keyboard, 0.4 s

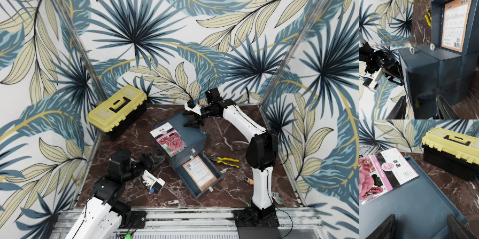R 38 658 532, -89 45 -4, -7 -5 100, 71. L -75 663 303, 77 38 51, -33 92 -20, 38. Camera 894, 1 78 63, 100 -1 0

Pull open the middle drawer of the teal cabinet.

L> d24 f14 s27 k2 j4
